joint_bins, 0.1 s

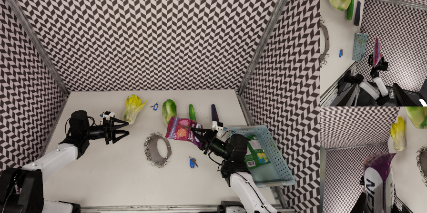R joints -3 59 21 35 -55 92, 292 -182 223, 62 78 -5, -10 2 -100, 25. L joints -9 81 42 22 68 -85, 315 102 222, 21 -97 -11, 22 -6 97, 54. Camera -109 -48 883, 64 0 -77, -1 -100 -1

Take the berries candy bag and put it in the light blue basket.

117 119 128 113 127 122 53 129 124 126 125 122 129 149
